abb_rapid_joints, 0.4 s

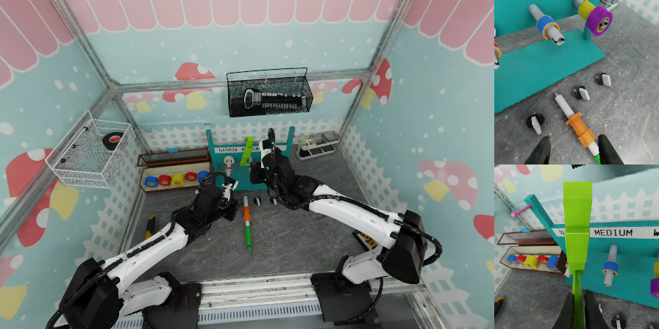R joints 46 84 72 -12 17 29, 357 -13 299, 82 40 -41, 27 -90 -34, 10. L joints -41 70 42 -6 1 -6, 285 63 175, 62 -54 -57, -59 -80 11, 42. Camera -96 34 852, 64 -3 -77, -7 -100 -1
T_ROB_R: MoveAbsJ [46.3,84.1,71.6,-12.3,17.3,29.3], vmax, fine, tool0;
T_ROB_R: g_MoveTo 9.6;
T_ROB_L: MoveAbsJ [-40.7,69.9,41.6,-6.4,1.1,-6.1], vmax, fine, tool0;
T_ROB_L: g_MoveTo 41.9;

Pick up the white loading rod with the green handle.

T_ROB_R: MoveAbsJ [41.8,98.2,96.1,-18.8,33.5,15.5], vmax, fine, tool0;
T_ROB_R: g_MoveTo 0.0;
T_ROB_L: MoveAbsJ [-65.9,86.8,38.3,-0.2,-43.6,-42.4], vmax, fine, tool0;
T_ROB_L: g_MoveTo 41.5;
